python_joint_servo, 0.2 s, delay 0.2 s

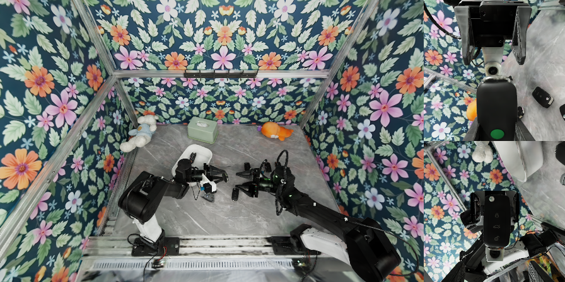R joints 28 63 22 28 -46 110, 221 -55 198, 26 95 -17, -52 -1 -86, 58. L joints -27 99 31 64 62 62, 260 11 171, 3 -100 -3, -52 1 -86, 33. Camera -122 67 896, 63 -1 -78, -1 -100 0
right.servo_j([0.483, 1.101, 0.383, 0.490, -0.807, 1.913])
right.gripper.move(0.058)
left.servo_j([-0.467, 1.724, 0.549, 1.114, 1.075, 1.082])
left.gripper.move(0.033)

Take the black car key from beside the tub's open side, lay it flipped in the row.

right.servo_j([0.484, 1.093, 0.381, 0.479, -0.801, 1.913])
right.gripper.move(0.059)
left.servo_j([-0.467, 1.723, 0.553, 1.114, 1.075, 1.082])
left.gripper.move(0.016)
